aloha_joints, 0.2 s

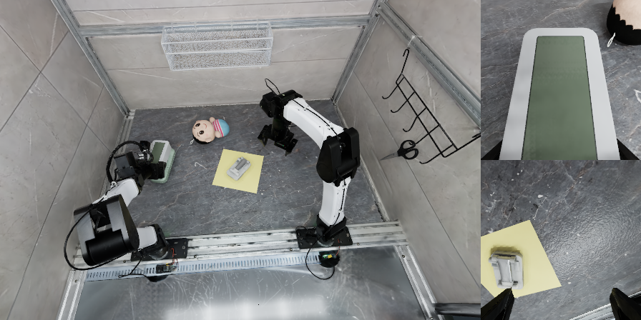R joints 25 111 102 -82 1 59, 331 -159 143, -2 -1 -100, -57 -82 2, 91. L joints 17 73 28 1 20 19, 330 346 81, 75 -13 -65, -17 -99 1, 74. Camera -184 19 871, 54 -3 -84, -7 -100 0
[0.304, 1.267, 0.490, 0.012, 0.350, 0.323, 0.82, 0.428, 1.939, 1.780, -1.432, 0.012, 1.029, 1.00]

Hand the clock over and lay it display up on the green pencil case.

[0.309, 1.318, 0.440, 0.108, 0.351, 0.327, 0.36, 0.428, 1.939, 1.780, -1.432, 0.012, 1.029, 1.00]
